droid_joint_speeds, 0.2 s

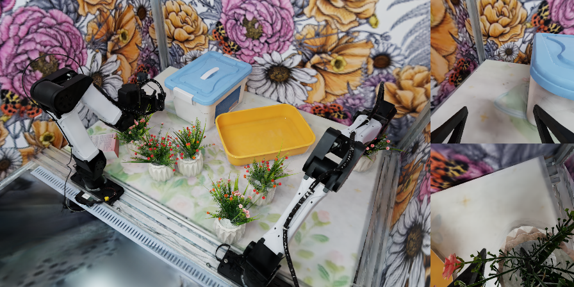R joints -15 142 125 -43 -10 3, 592 -424 71, 54 5 -84, -20 -96 -18, 47. L joints 2 89 21 55 -15 -3, 395 353 130, 94 27 -21, 28 -96 1, 95. Camera -265 -341 810, 59 35 -73, 51 -86 0

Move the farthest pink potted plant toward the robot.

[-0.01, 0.00, -0.01, 0.00, -0.01, -0.01, 0.49, 0.00, 0.00, 0.00, 0.00, 0.00, 0.00, 0.00]
